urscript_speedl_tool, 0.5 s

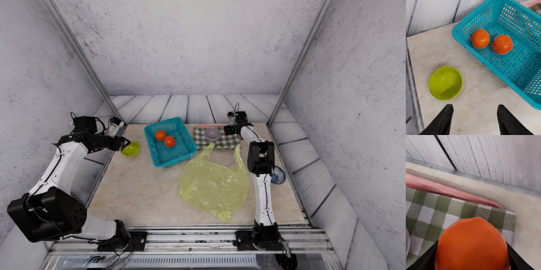R 187 745 707, -22 73 65, 95 1 32, 68. L -414 570 461, 24 74 63, 94 0 -35, 51. Camera 804, -1 75 66, 100 1 0

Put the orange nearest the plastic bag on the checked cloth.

speedl(in_tool([-0.006, 0.000, 0.008, -0.01, -0.01, 0.00]), a=5) # right
rq_move(120) # right
speedl(in_tool([0.000, 0.000, 0.000, 0.00, 0.00, 0.00]), a=5) # left
rq_move(120) # left
